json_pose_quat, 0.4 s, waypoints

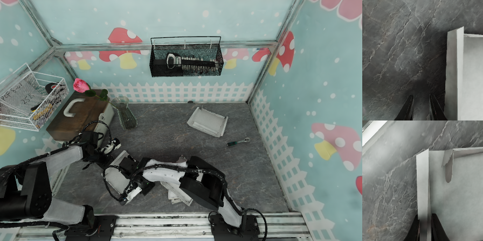R 148 113 22, -5 25 -97, 66 73 16, 14. L 286 297 20, 23 -18 -96, -59 -81 1, 18. Camera -53 -79 796, 62 0 -78, 0 -100 0
{"right": {"position": [0.148, 0.113, 0.022], "rotation": [0.066, -0.348, -0.929, -0.110], "gripper": 0.014}, "left": {"position": [0.286, 0.297, 0.020], "rotation": [0.052, 0.941, -0.306, 0.138], "gripper": 0.018}}

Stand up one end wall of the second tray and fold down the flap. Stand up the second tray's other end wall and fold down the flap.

{"right": {"position": [0.149, 0.115, 0.027], "rotation": [0.063, -0.347, -0.928, -0.116], "gripper": 0.010}, "left": {"position": [0.281, 0.293, 0.021], "rotation": [0.050, 0.941, -0.304, 0.137]}}
